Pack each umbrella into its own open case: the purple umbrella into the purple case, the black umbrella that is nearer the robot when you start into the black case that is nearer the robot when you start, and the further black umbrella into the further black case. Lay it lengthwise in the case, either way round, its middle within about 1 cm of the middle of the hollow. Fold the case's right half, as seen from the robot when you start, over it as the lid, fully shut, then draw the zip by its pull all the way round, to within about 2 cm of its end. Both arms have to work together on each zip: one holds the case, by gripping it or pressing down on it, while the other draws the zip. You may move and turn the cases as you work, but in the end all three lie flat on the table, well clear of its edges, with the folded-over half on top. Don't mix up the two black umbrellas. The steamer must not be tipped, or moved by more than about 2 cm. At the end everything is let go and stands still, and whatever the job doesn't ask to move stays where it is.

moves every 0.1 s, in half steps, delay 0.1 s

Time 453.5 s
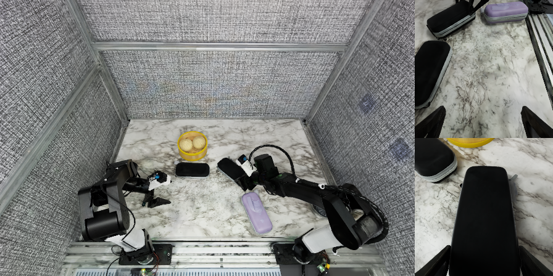C551 R539709360452575546570500572078 L459700332580560502502500400091

R475466548530502520490 L502496499
R478474544527502520490
R478472541524502519490
R480468537523502518490
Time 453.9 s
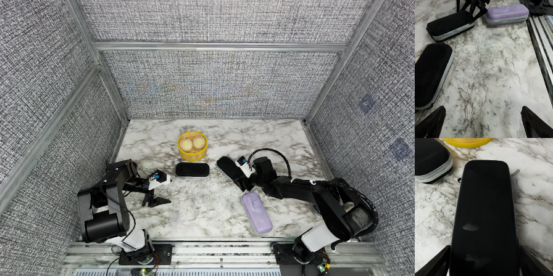C551 R538713362450571550570498572078 L460699332580559503503502400091

R484472532519502516490
R486478528515502514490
R488484524514502512490
R490490520511502512490
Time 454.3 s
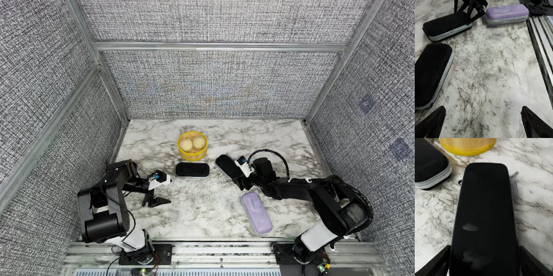C551 R537713364449567553570497571078 L460699332581559503503501400091

R492496516507502510490
R494500512506502508490
R496500508503502508490
R498500504
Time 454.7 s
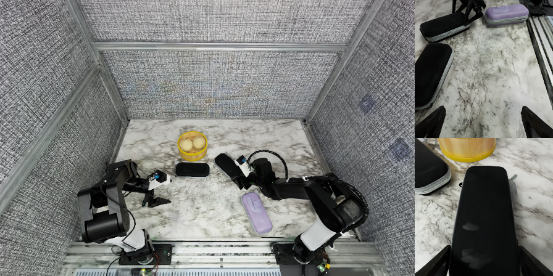C551 R536713366447564556570496571078 L460699332581559503503501400091

hold
hold
hold
R500500500498500501490
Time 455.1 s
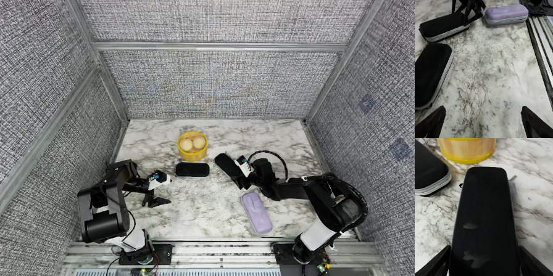C551 R535713366446563556570496571078 L460699332581559503503501400091

R502500499499500498490
R502500499499500498515
R502500499500500500515
R501498502502500499512
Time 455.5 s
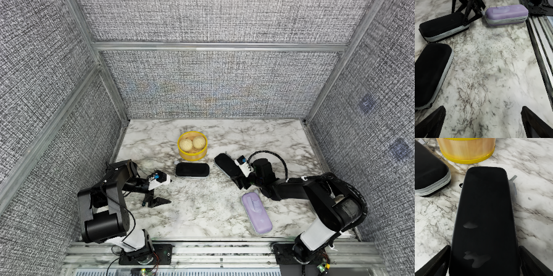C551 R536715365447565555570497571085 L460699332581559503503501400091

R494476512510500503500
R488460521515500507500
R488460521515500507500
R488460521515500507500
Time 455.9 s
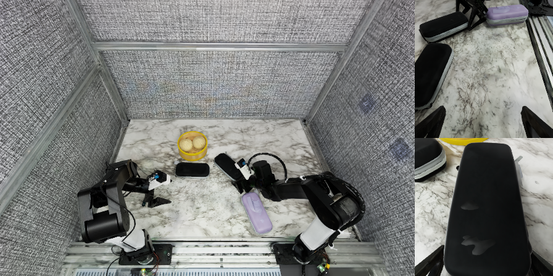C551 R538718363450569553571498571091 L460699332581559503503501400091

R487464519513500508500
R489448515511498505500
R493438510507498502500
R496430505
